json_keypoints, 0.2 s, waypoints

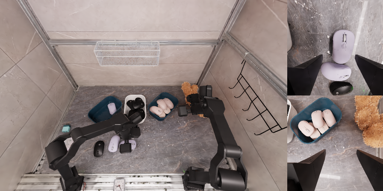R 343 -340 195, 47 5 -88, 11 -99 0, 65. L 214 44 71, 0 0 -100, -100 -9 0, 69. Camera -48 -56 803, 65 -1 -76, -1 -100 0
{"right": {"points": [286.5, -345.3, 300.5, 338.7, -297.4, 194.6, 347.7, -382.1, 195.0]}, "left": {"points": [213.6, 43.1, 190.7, 169.8, 39.8, 70.6, 258.2, 47.5, 70.9]}}

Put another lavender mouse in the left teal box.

{"right": {"points": [287.0, -346.5, 300.6, 338.1, -297.9, 194.3, 347.7, -383.9, 194.8]}, "left": {"points": [201.4, 43.8, 187.9, 156.6, 43.9, 68.0, 245.2, 44.7, 67.7]}}
